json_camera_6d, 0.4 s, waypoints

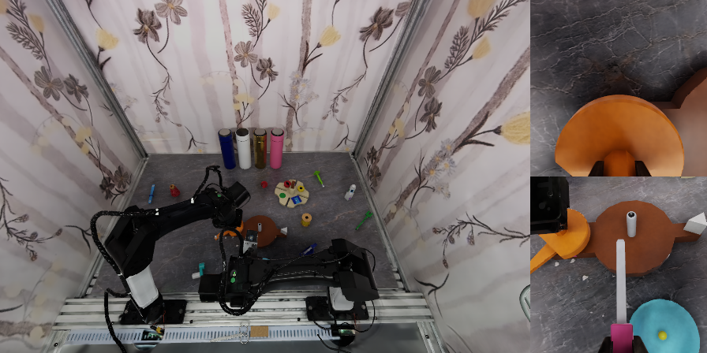R -51 258 723, 3 -10 99, 99 15 -1, 12. L -134 184 898, 3 42 90, 100 7 -7, 20. Camera 877, 0 -64 -77
{"right": {"position": [-0.051, 0.258, 0.723], "rotation": [0.153, -0.983, -0.105, 0.988, 0.155, -0.013], "gripper": 0.012}, "left": {"position": [-0.134, 0.184, 0.898], "rotation": [0.088, -0.903, 0.420, 0.996, 0.066, -0.067], "gripper": 0.020}}

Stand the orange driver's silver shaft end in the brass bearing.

{"right": {"position": [-0.085, 0.292, 0.759], "rotation": [0.125, -0.985, -0.116, 0.992, 0.127, -0.007], "gripper": 0.000}, "left": {"position": [-0.135, 0.184, 0.900], "rotation": [0.090, -0.898, 0.430, 0.996, 0.071, -0.061], "gripper": 0.034}}
